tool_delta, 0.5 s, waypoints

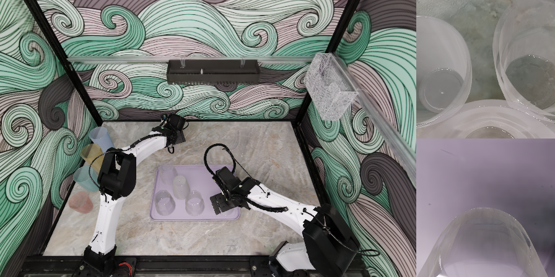R 69 805 355, -14 94 31, 92 0 39, 96. L -197 799 681, -23 74 64, 94 -1 35, 83. Camera 877, 0 76 65, 100 1 0

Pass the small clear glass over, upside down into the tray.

R541500453524509513501 L499504436479488479484
